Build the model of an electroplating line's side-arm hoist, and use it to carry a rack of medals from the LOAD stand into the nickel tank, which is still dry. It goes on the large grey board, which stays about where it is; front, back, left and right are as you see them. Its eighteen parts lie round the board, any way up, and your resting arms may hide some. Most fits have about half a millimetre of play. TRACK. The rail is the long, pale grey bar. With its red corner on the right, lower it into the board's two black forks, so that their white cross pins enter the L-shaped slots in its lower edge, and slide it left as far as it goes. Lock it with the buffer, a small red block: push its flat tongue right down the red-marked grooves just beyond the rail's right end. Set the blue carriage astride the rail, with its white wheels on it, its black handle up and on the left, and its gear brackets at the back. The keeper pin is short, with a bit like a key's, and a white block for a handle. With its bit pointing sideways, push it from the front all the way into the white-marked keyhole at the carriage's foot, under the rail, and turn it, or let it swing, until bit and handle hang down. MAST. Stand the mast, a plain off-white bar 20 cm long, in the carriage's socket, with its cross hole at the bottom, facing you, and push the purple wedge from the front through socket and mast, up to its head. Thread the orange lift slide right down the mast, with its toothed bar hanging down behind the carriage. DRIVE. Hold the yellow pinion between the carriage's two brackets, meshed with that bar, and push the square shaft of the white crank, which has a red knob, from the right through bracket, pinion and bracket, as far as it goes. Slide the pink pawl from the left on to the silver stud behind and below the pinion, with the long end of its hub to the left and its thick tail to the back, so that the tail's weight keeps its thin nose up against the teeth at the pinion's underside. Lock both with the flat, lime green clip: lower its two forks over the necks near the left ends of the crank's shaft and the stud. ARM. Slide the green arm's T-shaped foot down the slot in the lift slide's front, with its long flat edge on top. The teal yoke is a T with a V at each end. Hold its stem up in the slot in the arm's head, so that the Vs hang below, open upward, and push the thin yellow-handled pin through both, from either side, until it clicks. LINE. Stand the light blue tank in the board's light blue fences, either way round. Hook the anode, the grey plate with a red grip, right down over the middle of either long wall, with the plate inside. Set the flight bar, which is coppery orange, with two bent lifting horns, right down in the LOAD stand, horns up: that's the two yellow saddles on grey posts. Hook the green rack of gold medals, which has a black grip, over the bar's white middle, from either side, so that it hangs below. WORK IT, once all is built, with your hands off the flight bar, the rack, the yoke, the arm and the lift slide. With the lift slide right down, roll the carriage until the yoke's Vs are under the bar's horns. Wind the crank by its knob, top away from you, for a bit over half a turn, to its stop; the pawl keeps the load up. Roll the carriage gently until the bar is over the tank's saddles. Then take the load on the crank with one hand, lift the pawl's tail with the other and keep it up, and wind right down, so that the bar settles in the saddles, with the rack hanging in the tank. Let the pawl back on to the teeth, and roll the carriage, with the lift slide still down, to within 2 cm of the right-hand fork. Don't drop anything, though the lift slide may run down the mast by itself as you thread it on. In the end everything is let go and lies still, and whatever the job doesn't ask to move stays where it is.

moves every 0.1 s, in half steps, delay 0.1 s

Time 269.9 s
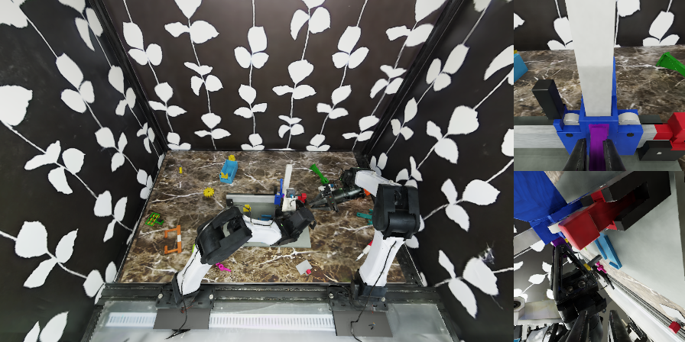C550 R556690360412546490544576453015 L531693371500532595600502499014

L503500497500500500490
L503500497500500500525
L503500497500500500525
L503500497500500500518
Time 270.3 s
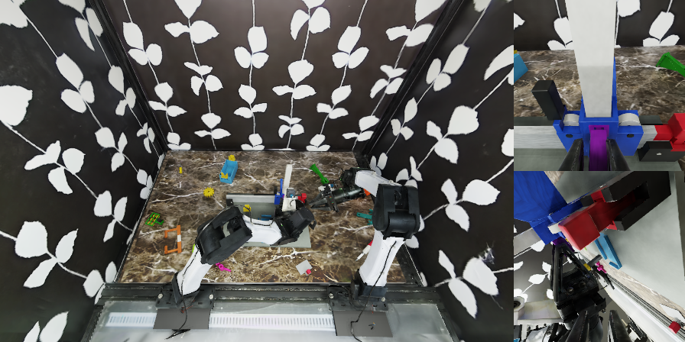C550 R556690360412546490544576453015 L531693371500532595600501499028

L506502490
L508502488
L504502489
L502500483
L502496473
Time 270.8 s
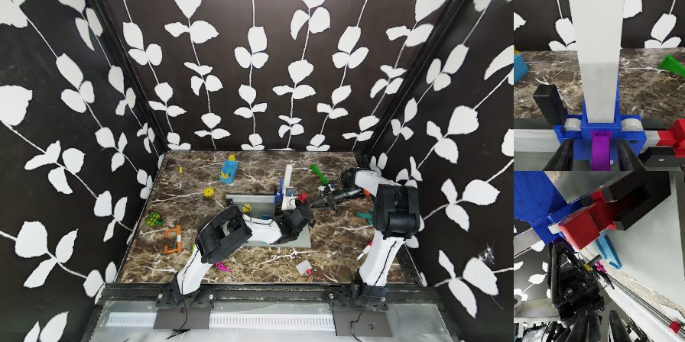C550 R556690360412546490544576453015 L530693372500532595600501500037

L501492465
L496488462
L492486471
L488482474
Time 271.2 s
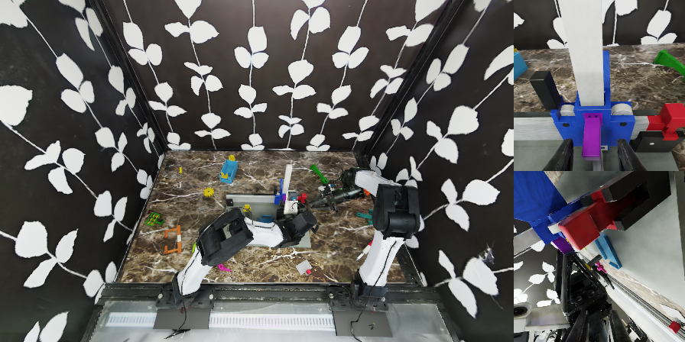C550 R556690360412546490544576453015 L532694367500532595600503499037

L487478476
L487474476
L486476474
L484478475
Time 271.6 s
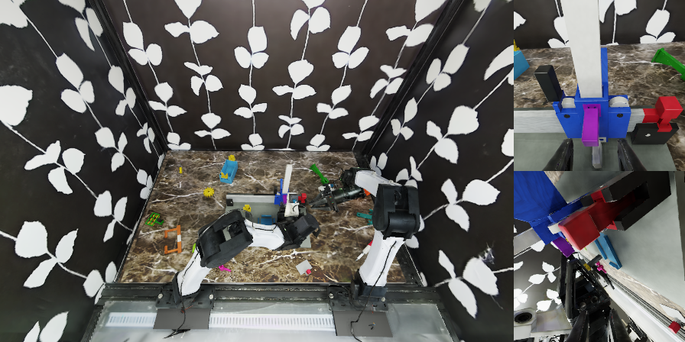C550 R556690360412546490544576453015 L533693365500532595600503499037

L484480475
L484482481
L484482485
L484484491
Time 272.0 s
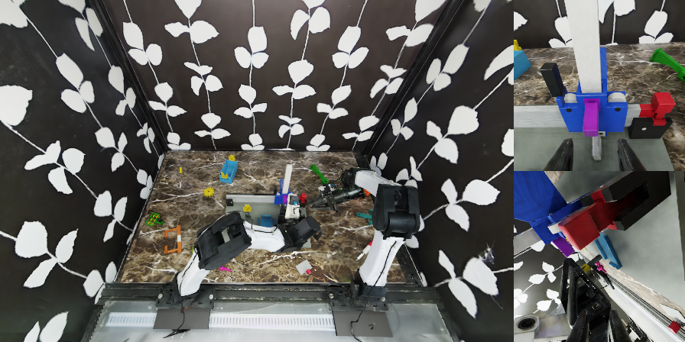C550 R556690360412546490544576453015 L533692362500532595600502499037

L484484491
L486484491
L486484491
L490486494
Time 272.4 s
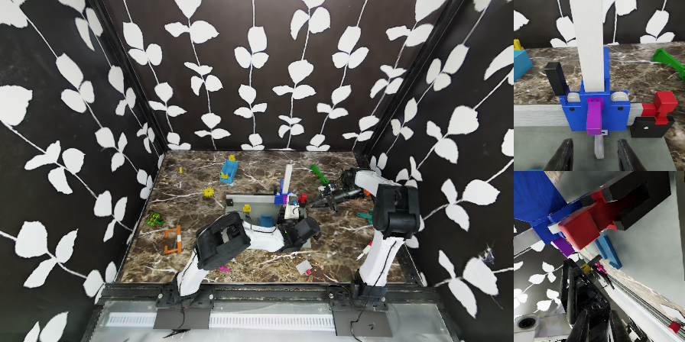C550 R556690360412546490544576453015 L532691362500533595600503500037

L495492497
hold
L498504498
hold
